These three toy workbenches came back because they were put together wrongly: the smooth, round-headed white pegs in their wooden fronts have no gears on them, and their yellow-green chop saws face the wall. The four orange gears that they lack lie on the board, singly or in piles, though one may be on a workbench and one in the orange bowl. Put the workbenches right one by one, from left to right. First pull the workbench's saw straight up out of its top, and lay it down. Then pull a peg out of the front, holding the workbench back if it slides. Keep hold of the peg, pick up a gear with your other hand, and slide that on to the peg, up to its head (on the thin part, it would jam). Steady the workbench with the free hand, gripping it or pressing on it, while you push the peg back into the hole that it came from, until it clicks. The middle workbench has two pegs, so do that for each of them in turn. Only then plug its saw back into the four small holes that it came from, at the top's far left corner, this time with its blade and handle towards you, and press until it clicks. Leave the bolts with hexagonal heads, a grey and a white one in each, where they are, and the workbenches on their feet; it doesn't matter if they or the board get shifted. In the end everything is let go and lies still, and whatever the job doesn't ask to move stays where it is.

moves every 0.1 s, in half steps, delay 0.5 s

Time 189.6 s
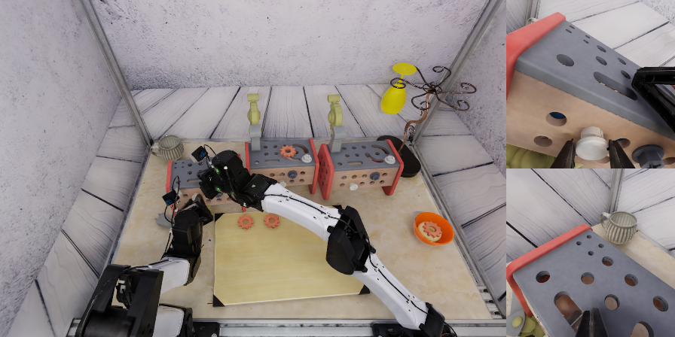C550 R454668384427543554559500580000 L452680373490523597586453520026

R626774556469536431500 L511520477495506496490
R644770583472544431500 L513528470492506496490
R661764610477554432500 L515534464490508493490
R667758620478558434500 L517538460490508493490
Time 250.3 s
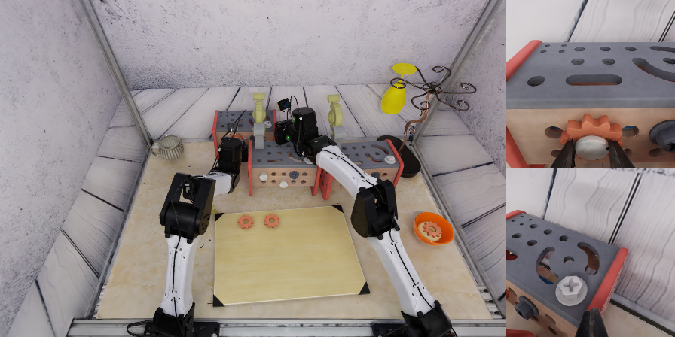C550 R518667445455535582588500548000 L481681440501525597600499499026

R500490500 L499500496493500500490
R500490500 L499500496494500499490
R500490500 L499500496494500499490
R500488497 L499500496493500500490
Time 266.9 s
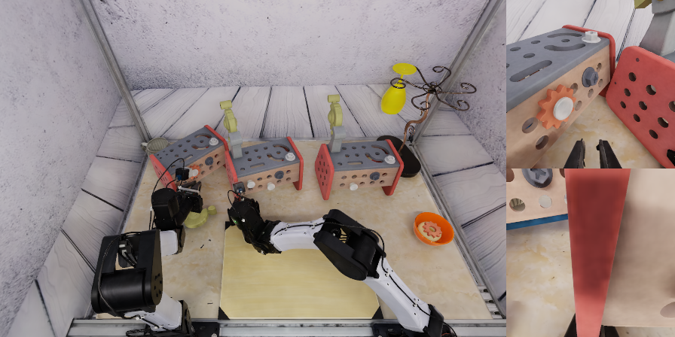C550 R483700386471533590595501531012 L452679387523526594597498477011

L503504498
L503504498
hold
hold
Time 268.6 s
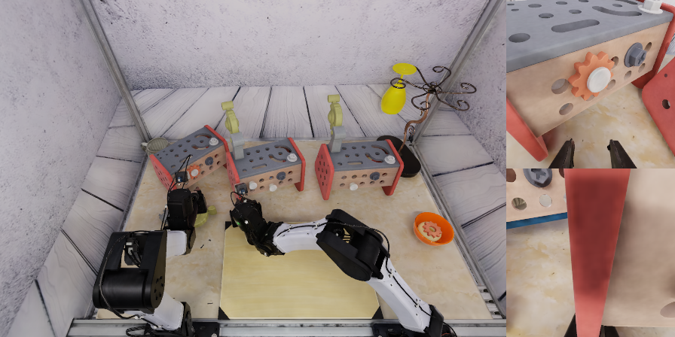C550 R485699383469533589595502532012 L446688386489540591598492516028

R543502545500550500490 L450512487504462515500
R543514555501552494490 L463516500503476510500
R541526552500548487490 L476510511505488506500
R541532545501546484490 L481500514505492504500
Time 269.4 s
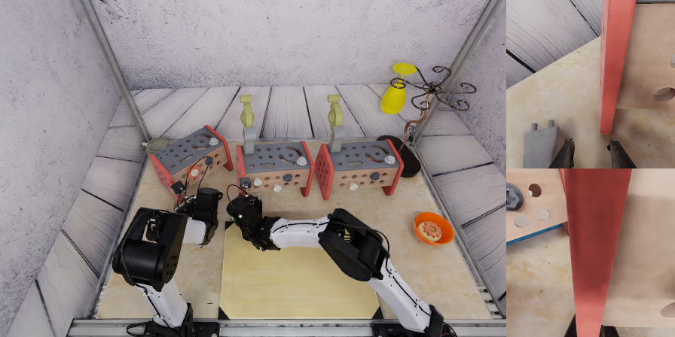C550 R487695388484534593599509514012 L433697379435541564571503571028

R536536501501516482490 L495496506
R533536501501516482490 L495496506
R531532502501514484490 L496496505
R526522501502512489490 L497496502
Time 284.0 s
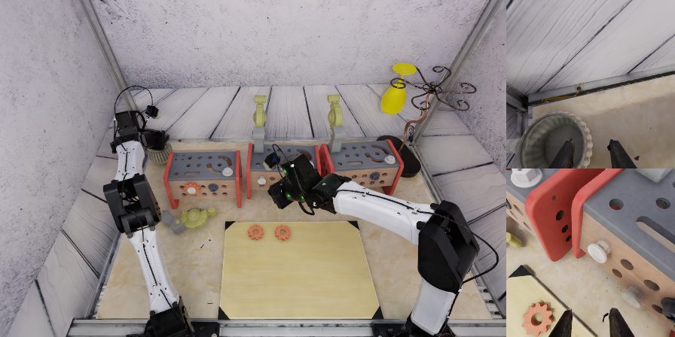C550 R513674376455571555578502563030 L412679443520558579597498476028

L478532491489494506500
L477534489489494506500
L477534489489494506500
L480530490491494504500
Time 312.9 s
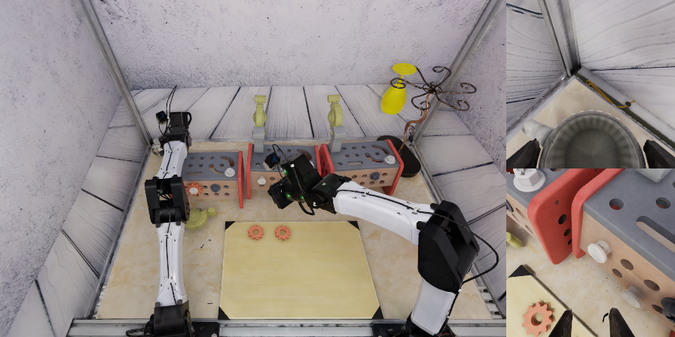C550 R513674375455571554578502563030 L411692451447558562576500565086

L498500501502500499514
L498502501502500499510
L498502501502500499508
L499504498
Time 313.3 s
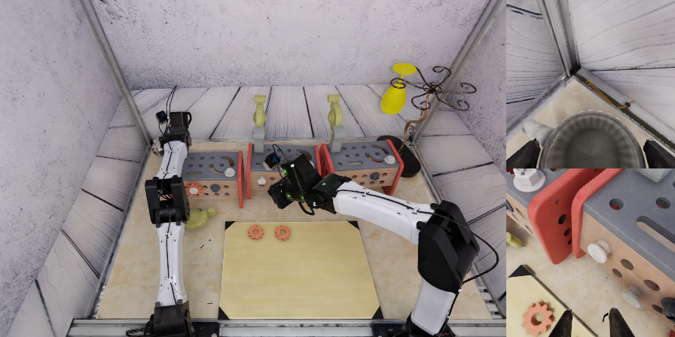C550 R513674375455571554578502563030 L411692452447557562576500565086

L499504496
L499504496
L499506496
L499506496
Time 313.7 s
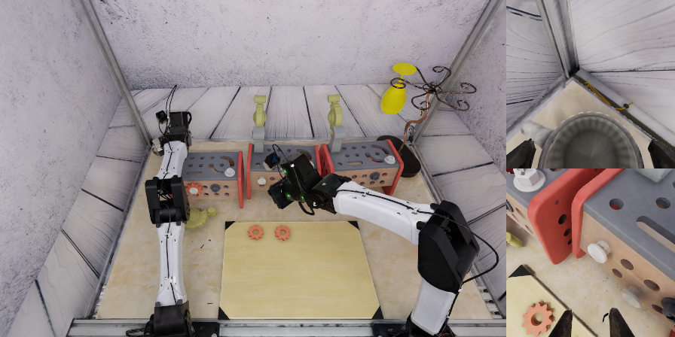C550 R513674375455571554578502563030 L411691452447556564576498565094

L499504496
L498504494
L500498490
L503492488
L510480480
L515464474
L523440468
L529414466
L532380456499500498500
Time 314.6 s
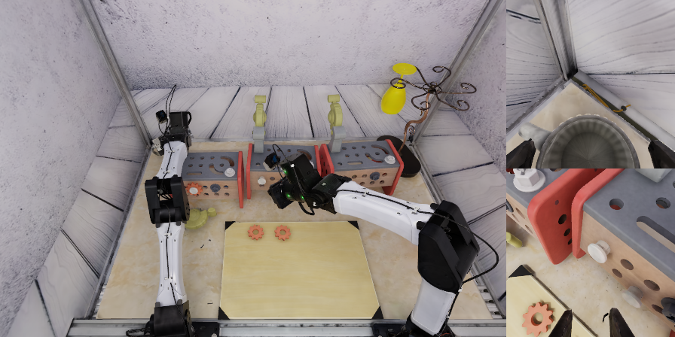C550 R513674375455571554578502563030 L411691453448556565576497564094

L531346447500498497500
L531314425501496492500
L531292407505494486500
L535304379505494484460
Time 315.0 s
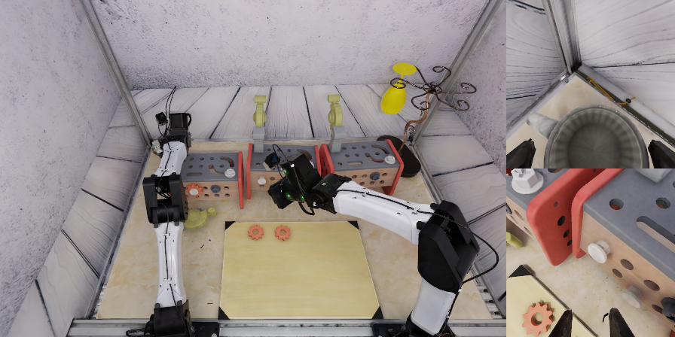C550 R513674375455571554578502563030 L411692449448559561576500565094

L539330361504494482460
L540372343501494482474
L540398343504494482495
L538418340505496484500
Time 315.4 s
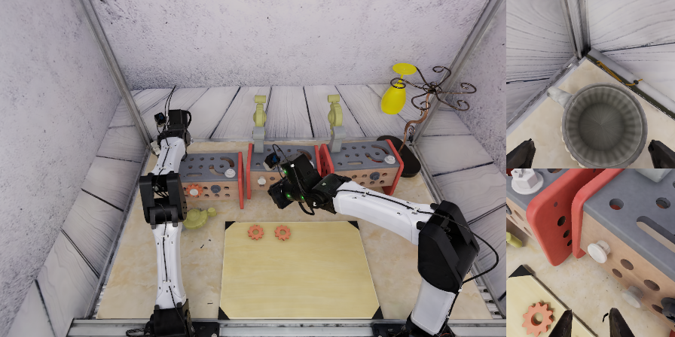C550 R513674375455571554578502563030 L413684439449567554575503567094

L535422342506496485500
L528428347509494486500
L524438348509494486500
L526470357506494485500
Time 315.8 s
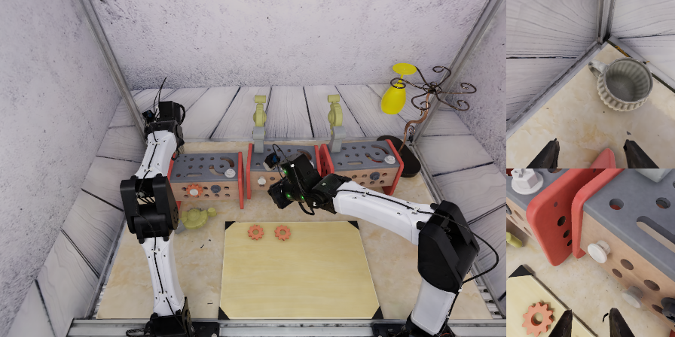C550 R513674375455571554578502563030 L416671418452574547572502570052

L521496365505492484500
L524536395502490483500
L528564424502490483500
L532578466505490486500
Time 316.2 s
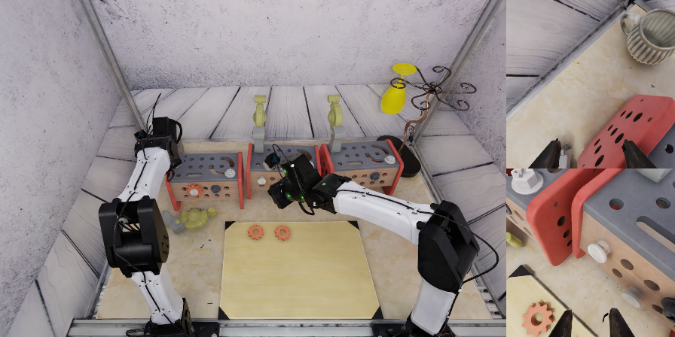C550 R513674375455571554578502563030 L421670388457581540569501572051

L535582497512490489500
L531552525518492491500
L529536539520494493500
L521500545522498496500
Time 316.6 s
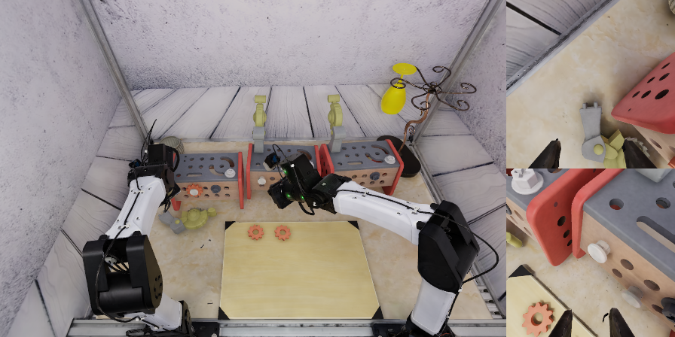C550 R513674375455571554578502563030 L423679367461587532566501575051

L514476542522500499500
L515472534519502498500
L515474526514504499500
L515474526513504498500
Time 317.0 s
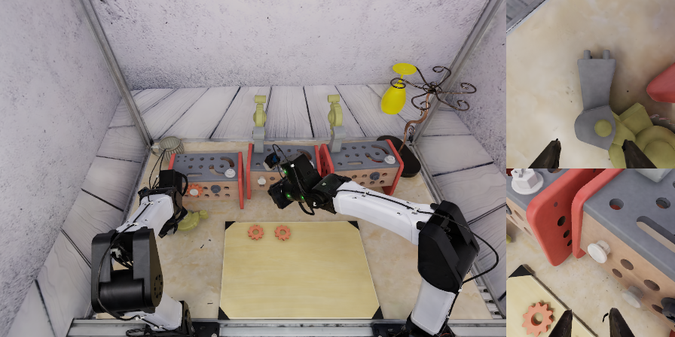C550 R513674375455571554578502563030 L427699359465591523561504579051

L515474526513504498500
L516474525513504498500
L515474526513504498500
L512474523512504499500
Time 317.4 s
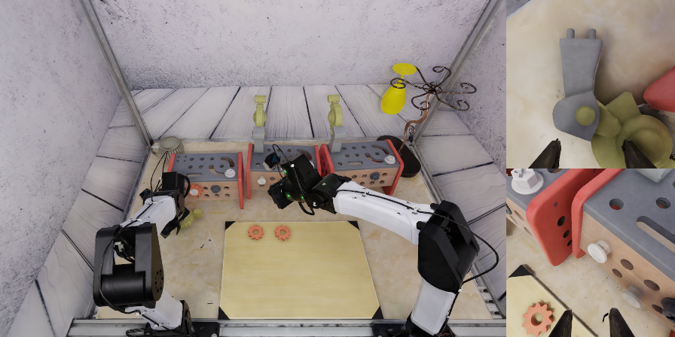C550 R513674375455571554578502563030 L427701361465590525559500581050

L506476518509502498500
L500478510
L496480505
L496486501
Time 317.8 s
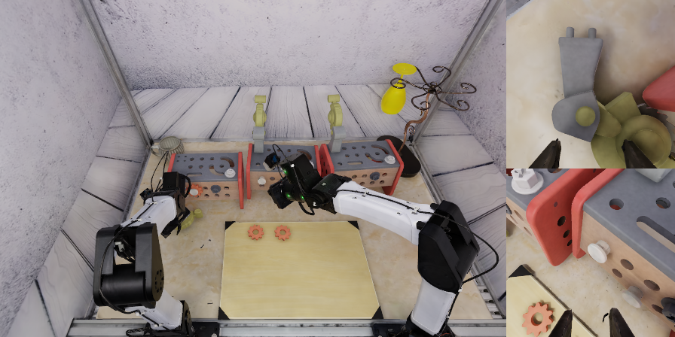C550 R513674375455571554578502563030 L428701362465590527559499581050

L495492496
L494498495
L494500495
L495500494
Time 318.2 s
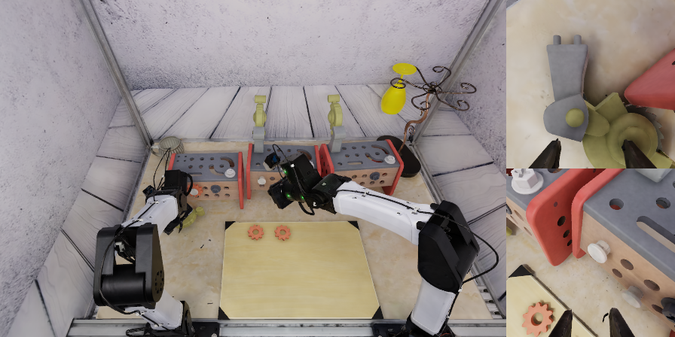C550 R513674375455571554578502563030 L430699365467589531561495579050

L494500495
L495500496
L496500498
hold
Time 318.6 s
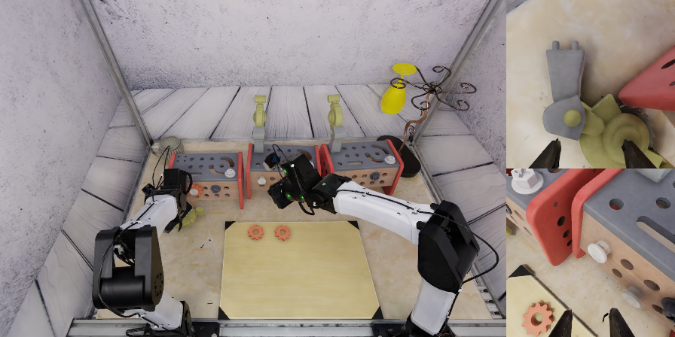C550 R513674375455571554578502563030 L430698365467589532561494579050

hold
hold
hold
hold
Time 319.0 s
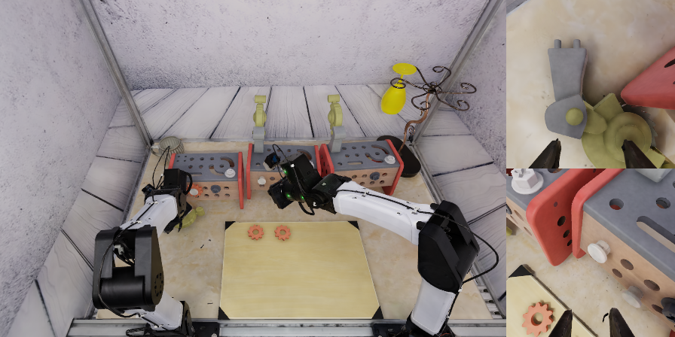C550 R513674375455571554578502563030 L430698365467589531560495579050

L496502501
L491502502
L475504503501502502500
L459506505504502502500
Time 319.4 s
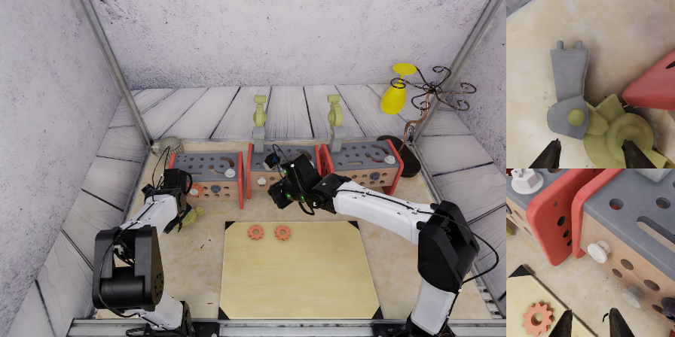C550 R513674375455571554578502563030 L429698365466589531560495580050

L446510508
L444518512506504501500
L458532514503508500500
L469546515502510499500
L484558515498510497500
L490562513496508495500
L494556512496508495500
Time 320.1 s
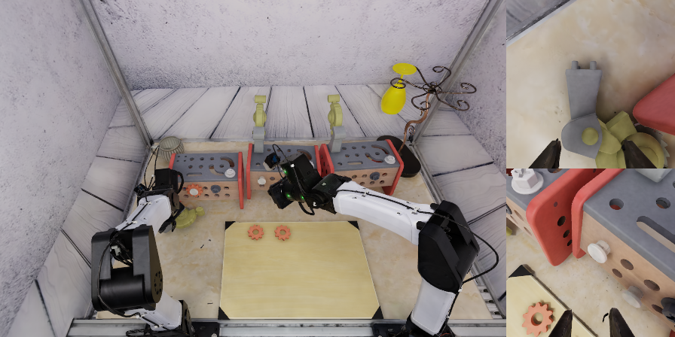C550 R513674375455571554578502563030 L422697365463587532558495581050

L494552512499506496500
L496548508499506496500
L498546507499506496500
L502540503496506495500
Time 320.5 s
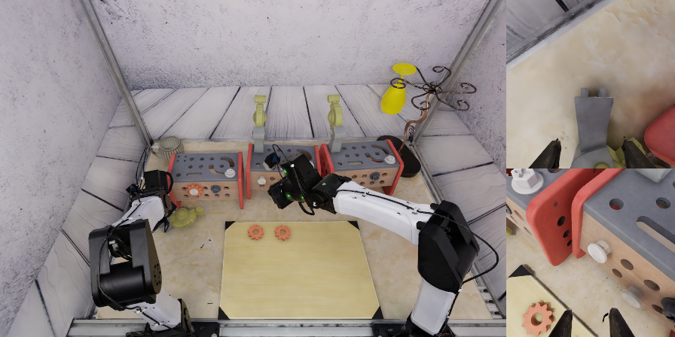C550 R513674375455571554578502563030 L416700367462586534559494581050

L503536500496504495500
L505532496496504495464
L505528496496504495464
L505526494496504495480
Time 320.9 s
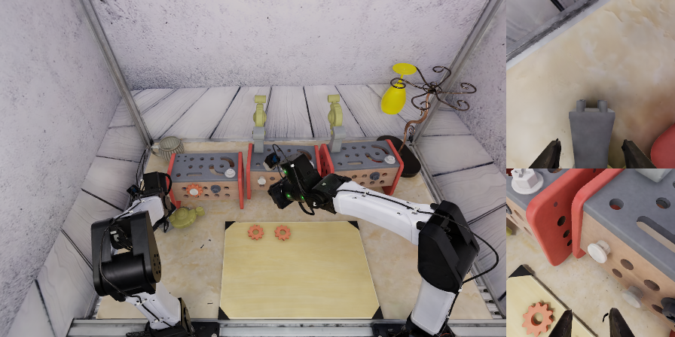C550 R513674375455571554578502563030 L414704369462586535559494580050

L506524491496504495481
L504518485496508495481
L505514479496512495490
L505512474496522495490
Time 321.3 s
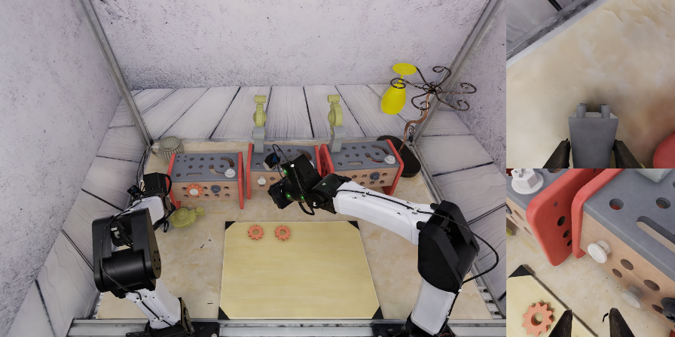C550 R513674375455571554578502563030 L414705370462586535560494580034

L506512471495532496490
L507512470493540498490
L511512474493546498490
L513516480495542496490
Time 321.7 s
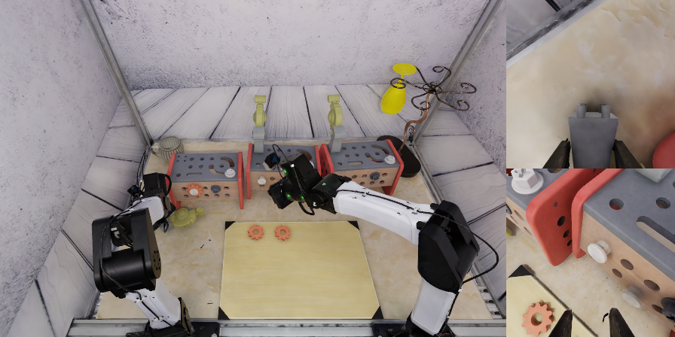C550 R513674375455571554578502563030 L414705370463586536561493579034

L515520484495538496490
L516522488496528495490
L516526488496520495490
L516526485495514496490
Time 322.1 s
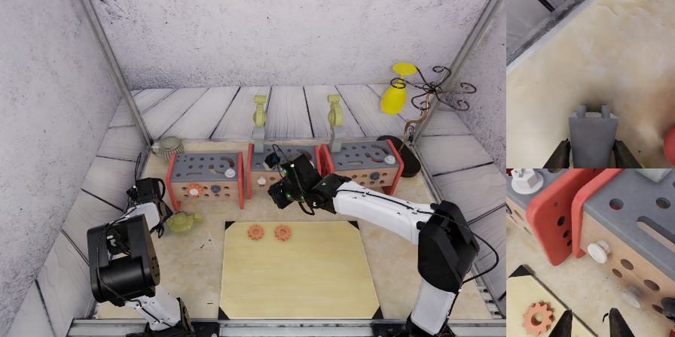C550 R513674375455571554578502563030 L413705367468586540570494571034

L515526484495510496490
L515526484494508495490
L515526484494506495490
L514526482492506493490
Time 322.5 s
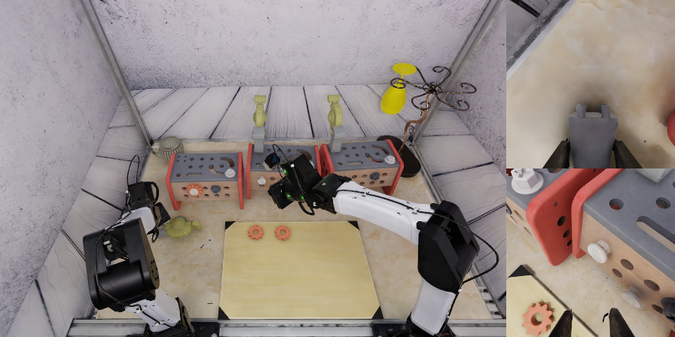C550 R513674375455571554578502563030 L413705367473586544579494560034

L514526482492506493490
L514526482491506494490
L514524482491504494490
L513524480491502494490
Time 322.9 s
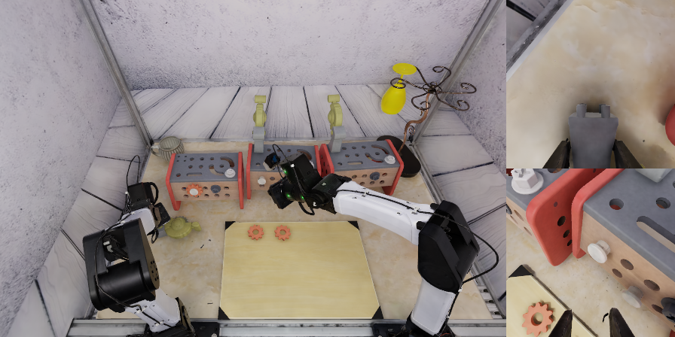C550 R513674375455571554578502563030 L413705367474585546581494558034

L513524480491502494490
L513526480491502494490
L513524480491502494490
L513524480491502494490
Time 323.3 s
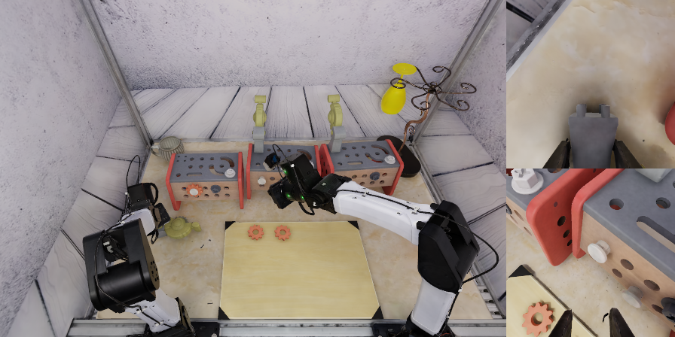C550 R513674375455571554578502563030 L413705367474585547582494557034

L513524480491502494490
L513524480490502493490
R494496505504498505500 L511524482491502494519
R487492510506496511500 L512524483491502494519
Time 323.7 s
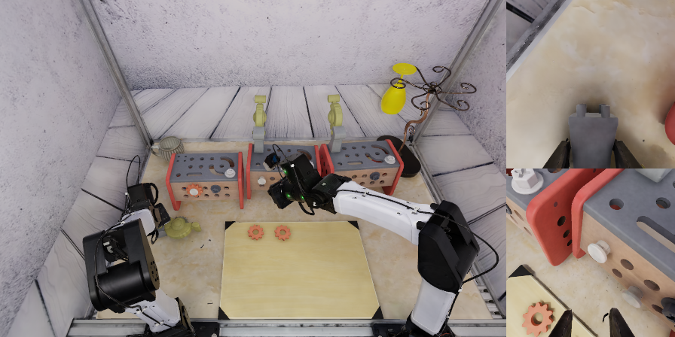C550 R513674375455571554578502563030 L413705367474584547582494557034

R471474529515486526500 L509518486492502496515
R457462539524474542500 L501500502
R455448551535466551500 L499496506500500500500
R455436556545460557500 L496492508503500500500
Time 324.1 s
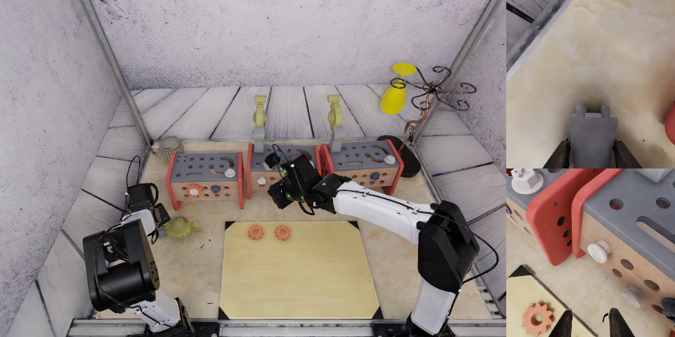C550 R513674376455571555578502563030 L413705367474584547582494557037

R459444543542462546500 L494484509
R464456529537468537500 L494476512504500502500
R473472510525476524500 L496458508505500504500
R480484500517484512500 L498442504507500502500
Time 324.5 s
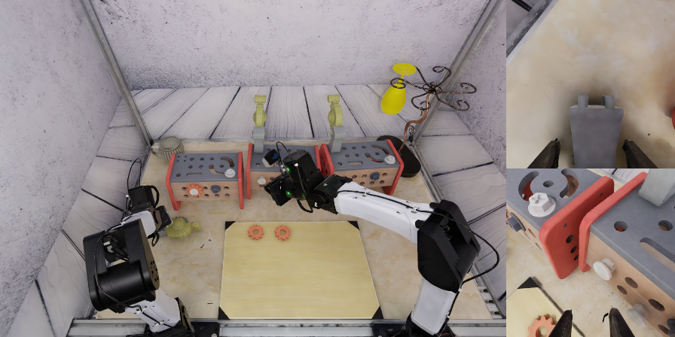C550 R509671380441558556573508568030 L414707365475586545582494557052

R487496500510490507500 L510424500506496501500
R493506500505494504500 L517408502506492501500
R496512501 L548410507499478498500
R497518500 L578422507492464496500
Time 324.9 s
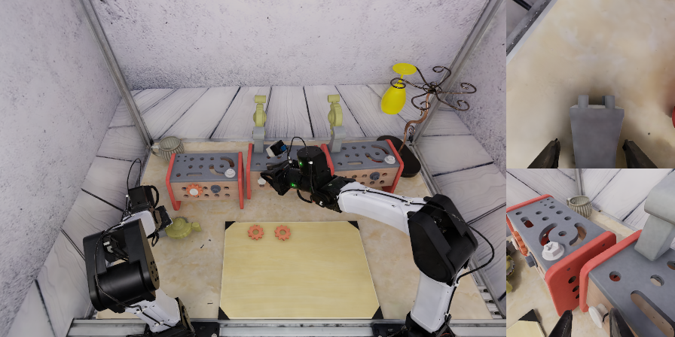C550 R506665386426538555562510577030 L414707365476586544582494557052

R500518500 L608444495485446504492
R501514502 L619460479480430510492
R501504502 L613466468489424526500
L603466464498420541500
